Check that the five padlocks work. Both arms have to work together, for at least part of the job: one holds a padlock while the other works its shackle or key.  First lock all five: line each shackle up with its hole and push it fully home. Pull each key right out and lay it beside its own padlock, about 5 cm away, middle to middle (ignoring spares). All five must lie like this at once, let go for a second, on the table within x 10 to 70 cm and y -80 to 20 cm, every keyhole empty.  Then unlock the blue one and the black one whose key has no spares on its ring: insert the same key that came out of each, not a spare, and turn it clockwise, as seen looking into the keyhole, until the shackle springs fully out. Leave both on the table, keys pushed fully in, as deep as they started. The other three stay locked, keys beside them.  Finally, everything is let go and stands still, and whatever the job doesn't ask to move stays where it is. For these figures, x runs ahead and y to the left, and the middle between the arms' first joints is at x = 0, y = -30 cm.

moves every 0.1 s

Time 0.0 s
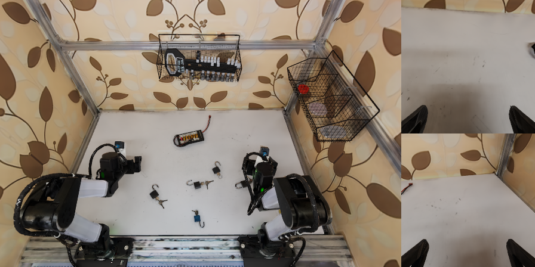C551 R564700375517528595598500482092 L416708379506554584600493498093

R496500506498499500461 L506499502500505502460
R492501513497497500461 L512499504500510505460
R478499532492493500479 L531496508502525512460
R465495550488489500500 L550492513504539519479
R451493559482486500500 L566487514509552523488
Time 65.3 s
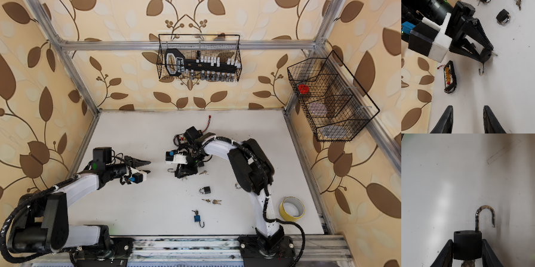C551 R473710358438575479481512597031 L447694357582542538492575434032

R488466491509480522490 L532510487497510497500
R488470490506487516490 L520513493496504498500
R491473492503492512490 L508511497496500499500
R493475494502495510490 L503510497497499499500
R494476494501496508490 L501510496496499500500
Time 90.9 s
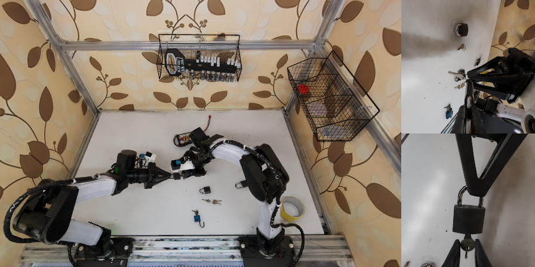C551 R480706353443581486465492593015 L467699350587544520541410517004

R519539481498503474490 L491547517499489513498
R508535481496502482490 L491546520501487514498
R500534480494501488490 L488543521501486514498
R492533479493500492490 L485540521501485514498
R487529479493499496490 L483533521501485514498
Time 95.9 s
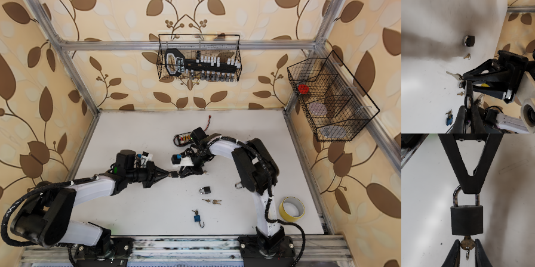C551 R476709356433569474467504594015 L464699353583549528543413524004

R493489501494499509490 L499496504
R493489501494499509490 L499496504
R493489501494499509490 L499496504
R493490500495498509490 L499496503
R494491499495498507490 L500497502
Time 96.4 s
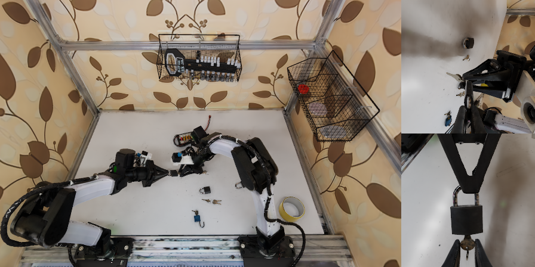C551 R475708357430566472467505594015 L464698354582549529543413525004

R495492497496499506490
R495493496497499504490
R496494496498499504490
R496495496498499503490
R496495496499499503490
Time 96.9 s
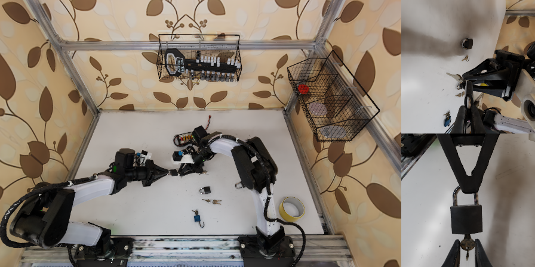C551 R475708357429564471467506594015 L464698354582548530542413524004

R496495496
R496496496
R496496497
R496496497
R496496497
R496496497
R496496497
R496496497
R497496497
R497496497
R497496497
R498497497500499502490
R500498498502500503490
R503499499504501504490
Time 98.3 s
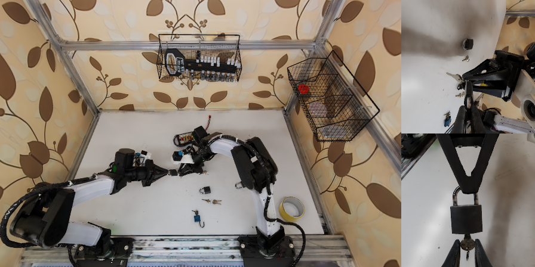C551 R475708357428563471468506594015 L463698354582549530543413525003

R506499500507502504490
R506497501507502502490
R507497503507501501490 L500499502
R507498505508501501490 L500499502
R507499505507501501490 L500499502
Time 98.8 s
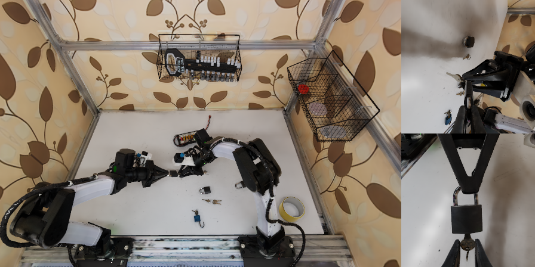C551 R475708356425561475470502595015 L464698353582549528543413525003

R507498505507500500490 L500499502
R506498505506500499490 L500499502
R506499505505500499490
R506499504505500499490
R506499504505500499490
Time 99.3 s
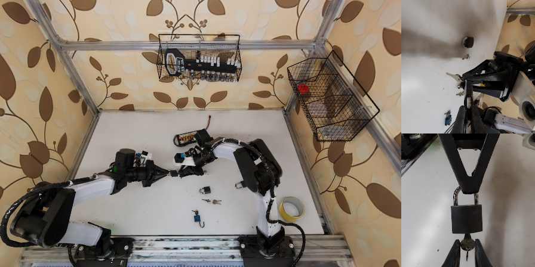C551 R475708356424561476471501596015 L464698354583548529543413524003

R506499504505500499490
R505500503504500498490
R504502502503500498490 L499502500
R504503501502500498490 L498503499
R504504501 L498504499
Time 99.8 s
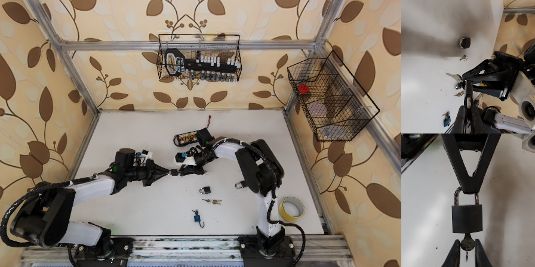C551 R476707357423560478470497595015 L464697354583547529542412522003

R503504501 L498504499
R503504501 L498504499
R503504501 L498503498
R503504501 L498503498
R503504501 L499503498
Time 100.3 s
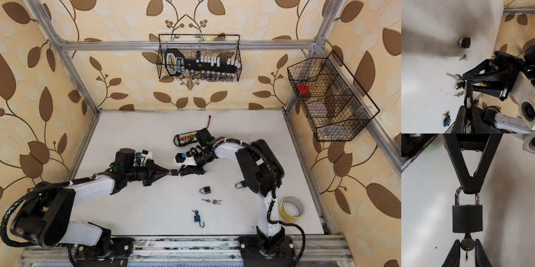C551 R476707357424561478470496595015 L464697354583547529542412522003

R503504501 L499503498
R502504500 L499503499
R502504501 L499503499
R502503501502502499490 L499503499
R502503501504503500490 L499503499
R502503502507505501490 L499502499
R501502504508506501490 L498501501
R500502505506505500490 L497501502
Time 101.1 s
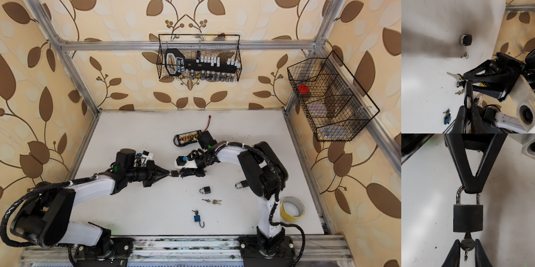C551 R477707356422561484472489595015 L465698353583548528542412523003

R500501506503504500490 L497501503
R500502506501503499490 L497500503
R500501505 L498500502
R500502505500503499490 L498500502
R501502504 L499500502
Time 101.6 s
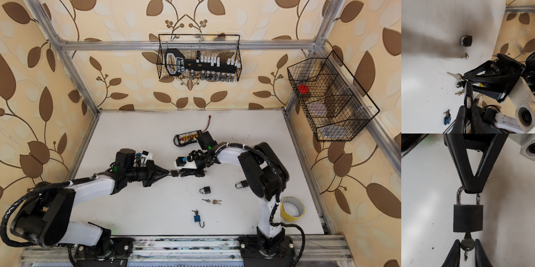C551 R476707356422561486472486595015 L464698353583548528542412524003

R501502504
R502502503
R502501503
R502501503
R502501502
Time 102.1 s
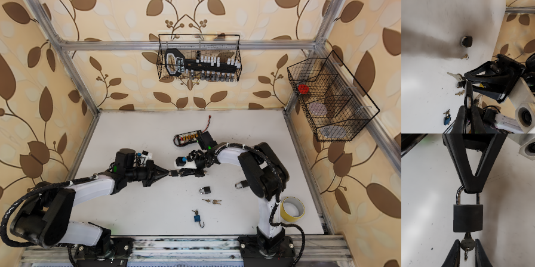C551 R476707357422561486473487595015 L464698354583548528542413524003

R502501502
R501501502
R501501501
hold
hold
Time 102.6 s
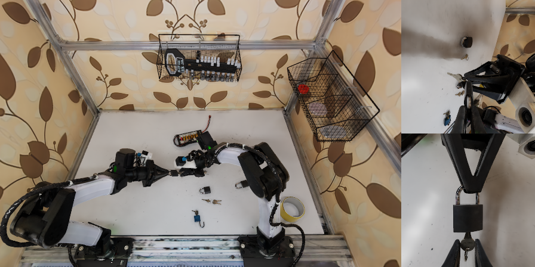C551 R476707357422561487474487596015 L464698354583548529542413524003

R501501501502501501490
R501501501505502502490
R501501501507503502490
R500500501509504502490
R500500501507502502490
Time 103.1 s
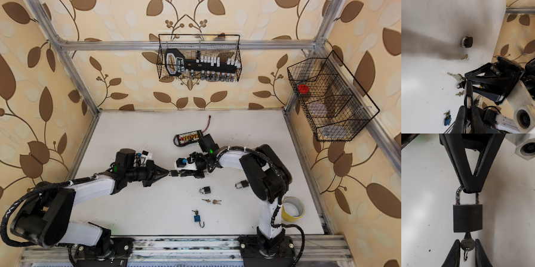C551 R476707357420560493478481596015 L464698354583548529542413524003

R500500502505501501490
hold
hold
hold
R500500501505501501490
R500500501508502502490
